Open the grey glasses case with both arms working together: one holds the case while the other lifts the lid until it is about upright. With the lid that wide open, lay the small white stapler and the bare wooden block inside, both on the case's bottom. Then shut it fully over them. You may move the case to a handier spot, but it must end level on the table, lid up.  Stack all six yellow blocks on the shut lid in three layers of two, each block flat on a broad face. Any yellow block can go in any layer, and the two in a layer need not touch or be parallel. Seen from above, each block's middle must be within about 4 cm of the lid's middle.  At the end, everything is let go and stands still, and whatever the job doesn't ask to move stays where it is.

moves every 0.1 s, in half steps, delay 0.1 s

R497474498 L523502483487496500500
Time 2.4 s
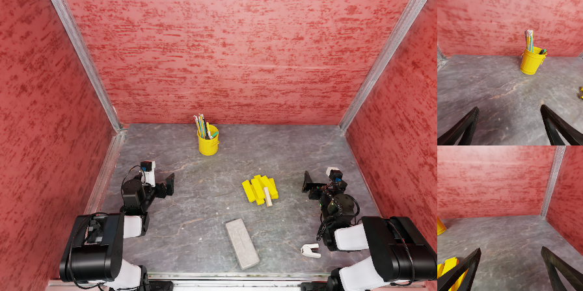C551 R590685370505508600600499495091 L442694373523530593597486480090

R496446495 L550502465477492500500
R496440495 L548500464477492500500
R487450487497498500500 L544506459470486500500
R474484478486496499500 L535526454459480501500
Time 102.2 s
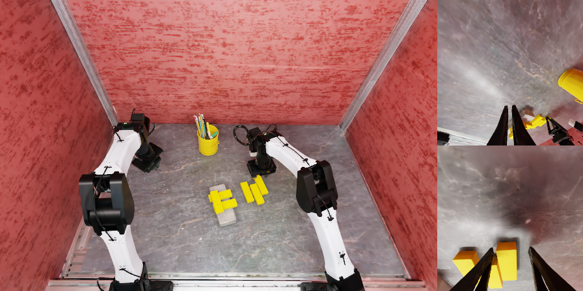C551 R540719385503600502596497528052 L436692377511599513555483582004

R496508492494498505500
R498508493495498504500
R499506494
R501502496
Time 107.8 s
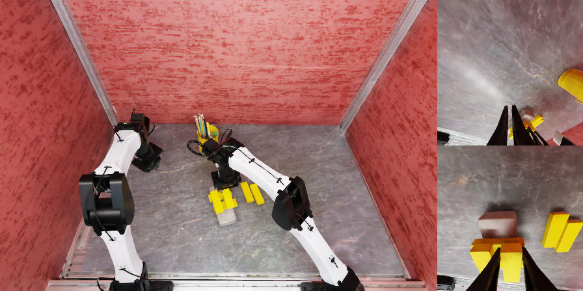C551 R503707362500600499596500528029 L436692377511599513555483582004

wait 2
R500504500
R500506500
R500506500500500500514
R501506498500500500510
R503506500500500500506
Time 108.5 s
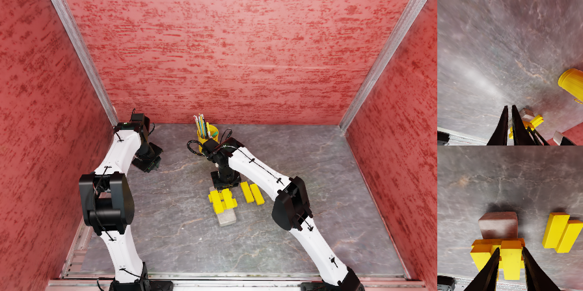C551 R503707362500600499596500528040 L436692377511599513555483582004

R504506498
hold
R501496498
R502462501505500504500
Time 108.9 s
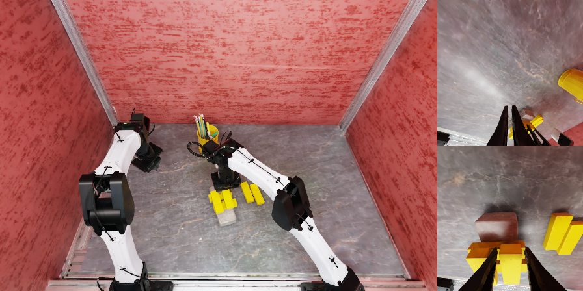C551 R503709362501600498596500528039 L436692377511599513555483582004

R503434500508500506500
R517422498509500505513
R531414496510500503513
R558424494516500505508
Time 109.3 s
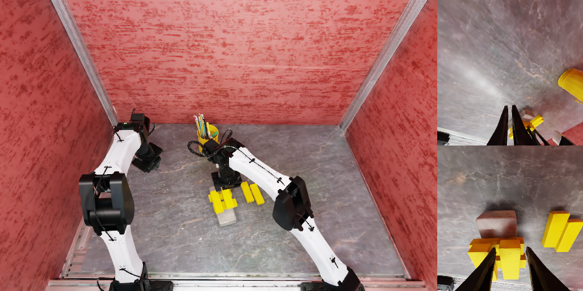C551 R504706361500600499596500528047 L436692377511599513555483582004

R583448491519498505500
R581466499524498505500
R571470522531496512500
R564476529537494514500
